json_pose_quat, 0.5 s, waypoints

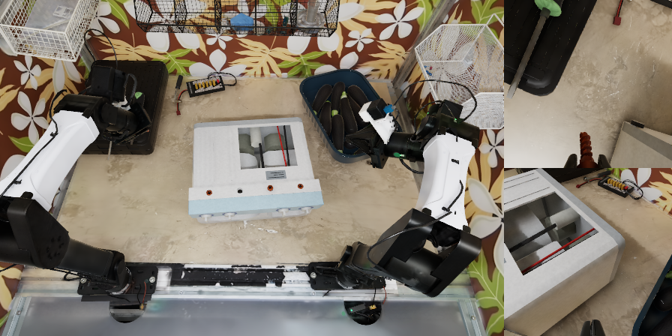R 279 -295 248, 49 71 -50, 82 -57 -1, 0. L 368 244 184, 47 -10 -88, 39 -87 30, 13. Camera -113 -36 834, 48 -2 -88, -2 -100 1
{"right": {"position": [0.279, -0.295, 0.248], "rotation": [0.234, -0.769, -0.400, -0.441], "gripper": 0.000}, "left": {"position": [0.368, 0.244, 0.184], "rotation": [0.105, 0.941, 0.233, 0.221], "gripper": 0.013}}

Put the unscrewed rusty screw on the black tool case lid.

{"right": {"rotation": [0.235, -0.768, -0.400, -0.442]}, "left": {"position": [0.395, 0.435, 0.158], "rotation": [-0.050, 0.901, 0.106, 0.417], "gripper": 0.000}}
